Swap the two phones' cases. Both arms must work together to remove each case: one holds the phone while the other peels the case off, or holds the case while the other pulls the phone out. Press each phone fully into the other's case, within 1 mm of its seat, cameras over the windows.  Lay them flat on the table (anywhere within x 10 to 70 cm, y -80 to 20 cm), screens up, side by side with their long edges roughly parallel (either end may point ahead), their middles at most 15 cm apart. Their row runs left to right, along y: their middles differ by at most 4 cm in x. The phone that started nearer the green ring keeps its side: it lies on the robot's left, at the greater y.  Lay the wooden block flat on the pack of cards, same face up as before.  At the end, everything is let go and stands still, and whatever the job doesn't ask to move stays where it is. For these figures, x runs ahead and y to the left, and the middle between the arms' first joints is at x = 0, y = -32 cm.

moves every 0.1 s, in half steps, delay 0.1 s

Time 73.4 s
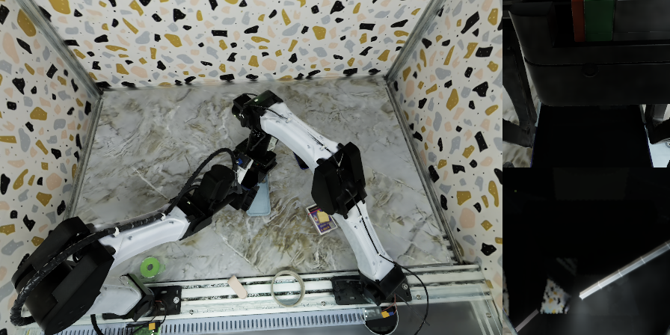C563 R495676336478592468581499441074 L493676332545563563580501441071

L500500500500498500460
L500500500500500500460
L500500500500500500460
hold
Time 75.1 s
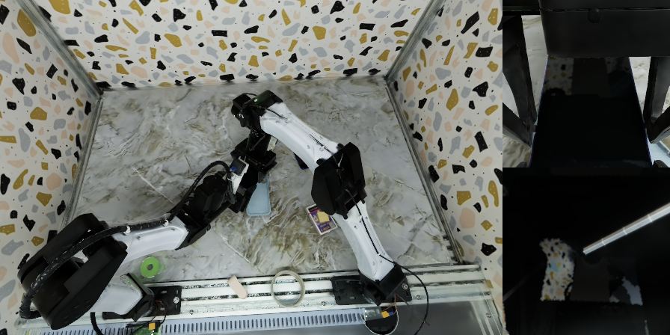C563 R495676336478592468581499441074 L492677332551551569581499441071

L500506500
L500504500
L497504500
L496504501
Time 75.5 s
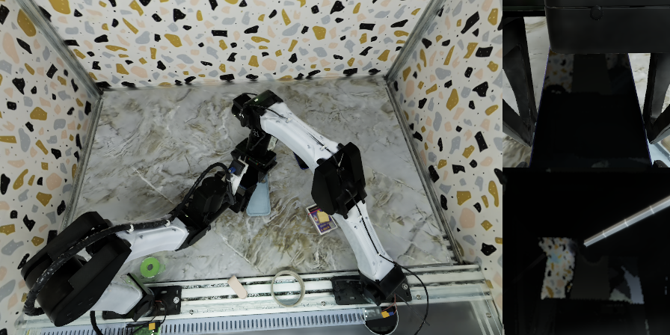C563 R495676336478592468581499442074 L492676332552548571581499441071

L496508498
L496506498
L496506498
L496506498
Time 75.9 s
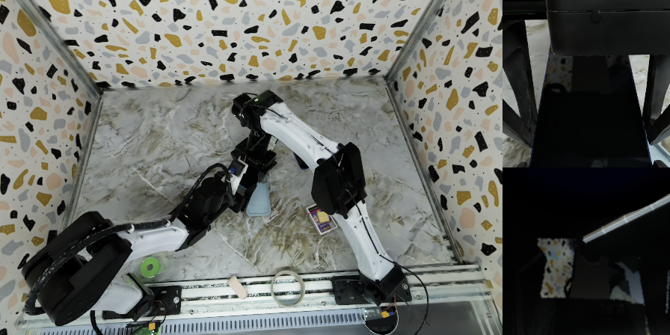C563 R495676336478592468581499442074 L492676332552548571581500441071

L499506498
L499498498494500505490
L500490500490500507490
L500480500488500511490
L502474499487500512490
L502468499487500509490
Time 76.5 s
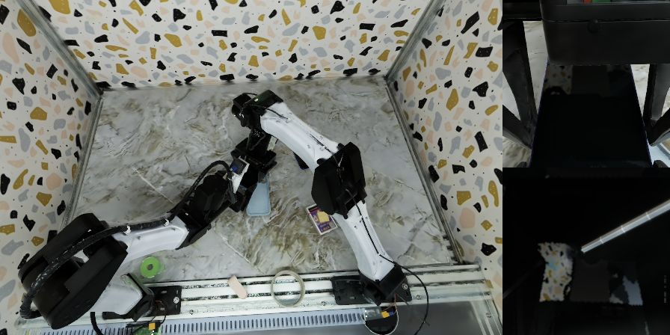C563 R495676336478592468581500442074 L492676332550553569581501441071

L501462502489500508490
L502464503492500506490
R503502500 L504468502
R503504500 L506470501
